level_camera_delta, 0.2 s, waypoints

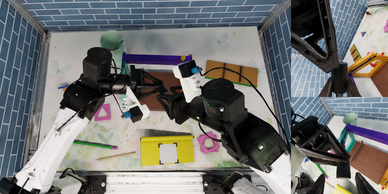R 52 506 143, -65 57 51, 76 38 53, 49. L 25 525 174, 97 25 3, -23 91 -34, 23. Camera 868, -2 97 26, 100 2 0

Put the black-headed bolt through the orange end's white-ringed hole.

R497509506499502498501 L500500500500500500477
